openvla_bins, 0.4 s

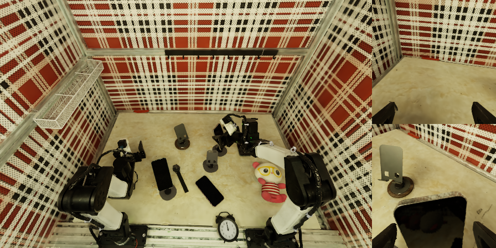R 183 49 876, -60 -16 79, 73 -53 44, 88. L -278 107 838, -11 -69 72, 99 -15 2, 89. Camera 841, -1 -66 -75

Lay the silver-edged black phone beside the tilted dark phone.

124 126 131 128 128 128 255 128 128 128 128 128 128 255
